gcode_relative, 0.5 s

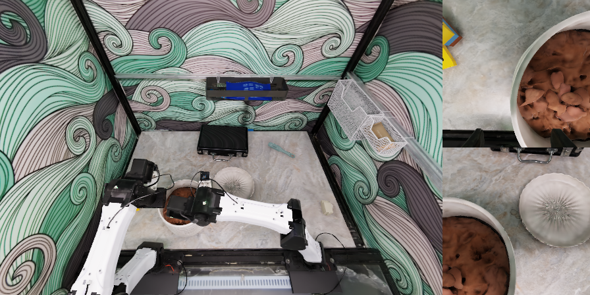R 164 102 214, 56 -1 -83, 1 -100 1, 33. L 176 295 216, 33 0 -94, 1 -100 0, 55. Camera -131 60 885, 64 -2 -77, -1 -100 1

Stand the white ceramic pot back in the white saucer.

T1 G91 G1 X18.2 Y5.1 Z-43.5 A-0.1 B2.0 C0.0 S46.0
T2 G91 G1 X10.9 Y3.6 Z-42.7 A-0.1 B-0.1 C-0.5 S46.3
